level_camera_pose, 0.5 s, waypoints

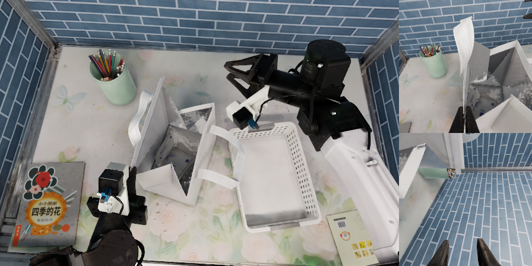R 74 475 317, -83 27 48, -22 -96 14, 33. L -135 520 103, 12 34 93, 99 5 -15, 3. Camera 796, 1 94 34, 100 -1 0
R519619329417527548478404514033 L466630276512534593599505485003

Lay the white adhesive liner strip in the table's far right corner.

R521629330403503525497400502036 L466630276512534593599506485000
